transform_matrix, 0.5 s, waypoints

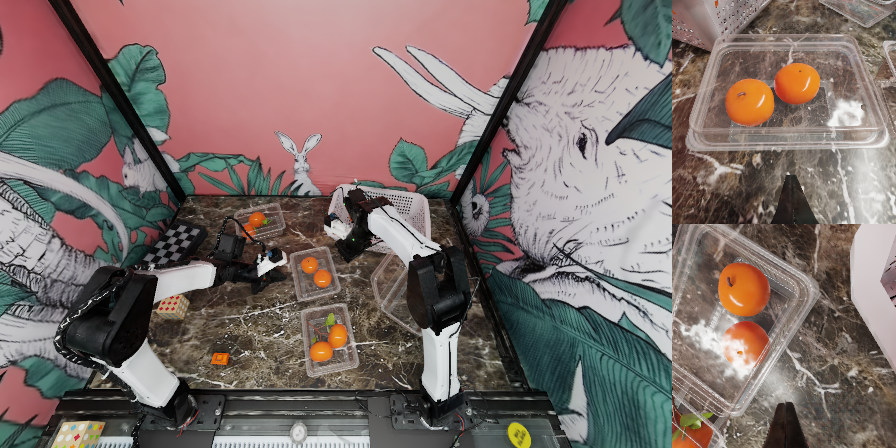R 383 -93 106, 2 33 -94, 69 -68 -23, 0. L 336 97 63, 19 -78 -60, -97 -26 3, 0. Camera -52 -59 798, 64 -1 -77, 0 -100 1
right matrix: 0.721 0.693 0.020 0.383 0.649 -0.684 0.333 -0.093 0.244 -0.227 -0.943 0.106; gripper: 0.000
left matrix: 0.176 -0.966 0.192 0.336 -0.572 -0.258 -0.779 0.097 0.802 0.027 -0.597 0.063; gripper: 0.000

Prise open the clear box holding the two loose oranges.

right matrix: 0.724 0.690 -0.005 0.382 0.651 -0.681 0.336 -0.091 0.228 -0.247 -0.942 0.098
left matrix: 0.171 -0.965 0.201 0.337 -0.574 -0.263 -0.775 0.098 0.801 0.017 -0.599 0.068
